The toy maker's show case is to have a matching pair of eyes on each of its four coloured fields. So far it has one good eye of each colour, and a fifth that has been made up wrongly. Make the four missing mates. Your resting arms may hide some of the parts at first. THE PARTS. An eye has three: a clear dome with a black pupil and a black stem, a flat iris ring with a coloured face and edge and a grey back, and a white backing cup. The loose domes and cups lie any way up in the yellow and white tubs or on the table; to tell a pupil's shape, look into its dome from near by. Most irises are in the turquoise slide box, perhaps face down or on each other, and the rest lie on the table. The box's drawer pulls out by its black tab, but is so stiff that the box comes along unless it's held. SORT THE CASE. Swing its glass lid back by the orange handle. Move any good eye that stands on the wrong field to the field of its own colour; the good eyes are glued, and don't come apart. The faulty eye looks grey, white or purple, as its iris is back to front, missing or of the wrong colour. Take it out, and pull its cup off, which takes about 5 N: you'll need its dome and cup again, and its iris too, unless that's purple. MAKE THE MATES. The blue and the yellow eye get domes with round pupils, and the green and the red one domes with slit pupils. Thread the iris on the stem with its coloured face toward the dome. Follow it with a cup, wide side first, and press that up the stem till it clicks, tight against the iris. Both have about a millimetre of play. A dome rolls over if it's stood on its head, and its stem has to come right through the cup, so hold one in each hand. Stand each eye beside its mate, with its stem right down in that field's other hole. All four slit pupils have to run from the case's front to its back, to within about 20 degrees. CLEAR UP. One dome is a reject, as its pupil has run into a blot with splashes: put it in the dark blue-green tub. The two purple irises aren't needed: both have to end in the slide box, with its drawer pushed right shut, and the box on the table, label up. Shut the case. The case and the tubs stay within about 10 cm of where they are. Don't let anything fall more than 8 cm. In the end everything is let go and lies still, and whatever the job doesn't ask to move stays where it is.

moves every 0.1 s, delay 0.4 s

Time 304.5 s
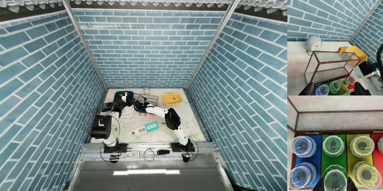C551 R501709371511582557598499481030 L472677381571510569564451441055

R499508500
R498511501
R498511502
R498511501
R498511501
R498511500
R498511500
R498511500
R498511500
R500507498
R500501497
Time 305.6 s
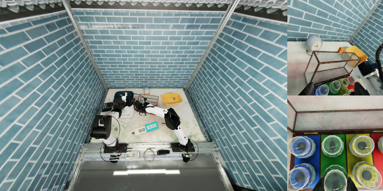C551 R501709371512581557598499480030 L472677381571510569564451441055

R501501497
R501501497498499501515
R500501497498499501515
R501500497499499501511
R500495500
